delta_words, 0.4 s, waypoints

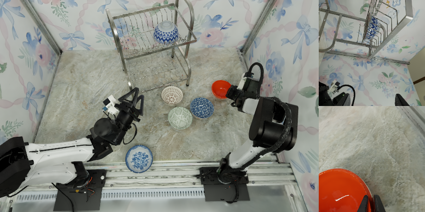R 388 780 525, 7 65 76, 93 24 -29, 8. L -75 567 361, 43 -15 89, -27 -96 -3, 53. Camera 836, 1 88 48, 100 -1 0

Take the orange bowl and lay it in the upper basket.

R up 15 close 8 L right 0 tipaway 0 open 1
